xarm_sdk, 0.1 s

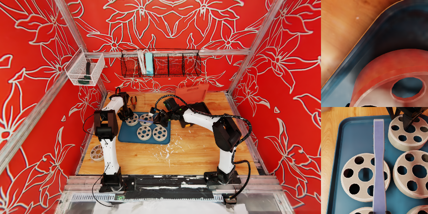R 331 73 137, 13 76 -64, 99 -17 0, 12. L 429 286 34, 1 1 -100, 52 -86 0, 41. Camera -143 45 865, 64 -2 -77, -5 -100 -2
right.set_servo_cartesian([331.0, 72.9, 136.5, -179.9, -50.1, 80.2])
right.set_gripper_position(112)
left.set_servo_cartesian([428.6, 285.7, 33.9, -179.9, -0.5, 31.2])
left.set_gripper_position(383)

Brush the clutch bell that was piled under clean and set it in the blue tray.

right.set_servo_cartesian([330.9, 72.9, 136.7, -179.9, -50.1, 80.2])
right.set_gripper_position(0)
left.set_servo_cartesian([429.1, 283.4, 32.8, -180.4, -0.1, 30.2])
left.set_gripper_position(191)
